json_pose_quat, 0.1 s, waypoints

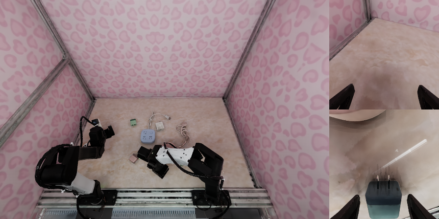R 134 -19 21, 0 0 -100, -59 -81 0, 66. L 389 359 78, 86 26 -44, 33 -94 8, 93. Camera -114 -64 891, 64 1 -77, 0 -100 -1
{"right": {"position": [0.134, -0.019, 0.021], "rotation": [0.002, -0.951, 0.308, 0.003], "gripper": 0.066}, "left": {"position": [0.389, 0.359, 0.078], "rotation": [0.054, -0.833, -0.164, -0.525], "gripper": 0.093}}

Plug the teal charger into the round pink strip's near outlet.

{"right": {"position": [0.134, -0.018, 0.016], "rotation": [0.002, -0.954, 0.301, 0.003], "gripper": 0.065}}
